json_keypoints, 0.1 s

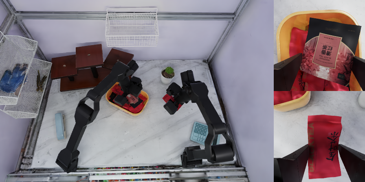R 290 -238 137, 23 24 -94, 70 -71 -1, 47. L 338 -12 93, -19 -25 -95, -82 57 1, 75. Camera -101 -14 967, 48 -3 -87, -3 -100 2
{"right": {"points": [262.6, -267.1, 250.4, 266.4, -214.3, 137.7, 313.2, -261.9, 136.7]}, "left": {"points": [361.0, 18.1, 207.1, 299.6, 14.9, 93.7, 377.4, -38.9, 92.5]}}

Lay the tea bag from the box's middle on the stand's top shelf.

{"right": {"points": [262.6, -267.2, 250.3, 268.1, -216.1, 137.5, 311.4, -260.2, 136.6]}, "left": {"points": [358.3, 23.0, 224.1, 299.6, 18.6, 109.8, 375.8, -33.9, 110.1]}}
